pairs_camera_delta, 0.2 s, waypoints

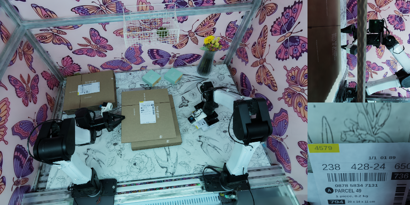R 286 92 947, 2 55 84, -46 -74 50, 94. L -154 79 836, 96 -23 16, 1 -56 -83, 6. Camera 876, -3 -53 -85

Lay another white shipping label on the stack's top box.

R: position x=+0 y=+3 z=+10 rotation rx=+0.4 ry=+0.3 rz=-0.2 grip=-5 | L: position x=+0 y=+0 z=+0 rotation rx=+0.0 ry=+0.0 rz=+0.0 grip=-6
